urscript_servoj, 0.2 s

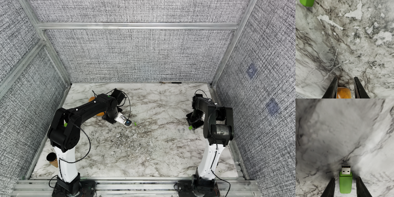R joints -6 115 75 -50 -1 55, 352 -344 13, -2 0 -100, -88 -47 1, 33. L joints -25 114 85 -52 -7 92, 373 145 68, 19 5 -98, -87 47 -15, 24. Camera -138 -56 893, 64 0 -77, 0 -100 0
servoj([-0.1128, 2.0126, 1.3010, -0.8740, -0.0162, 0.9583]) # right
rq_move(164) # right
servoj([-0.4386, 1.9845, 1.4794, -0.9019, -0.1197, 1.6113]) # left
rq_move(189) # left

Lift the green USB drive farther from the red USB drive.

servoj([-0.1122, 2.0117, 1.2908, -0.8641, -0.0202, 0.9554]) # right
rq_move(163) # right
servoj([-0.4865, 2.0898, 1.6499, -1.0353, -0.0714, 1.7306]) # left
rq_move(188) # left
